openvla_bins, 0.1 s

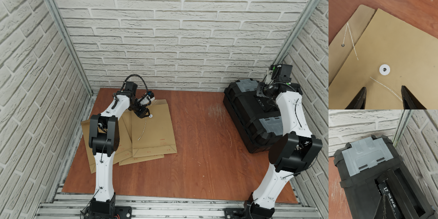R 505 -95 885, 25 -7 97, 96 17 -23, 0. L -110 14 1032, 42 30 86, 61 61 -51, 52. Camera 889, 1 -63 -78

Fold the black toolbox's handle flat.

129 130 133 128 132 138 0 128 128 128 128 128 128 142
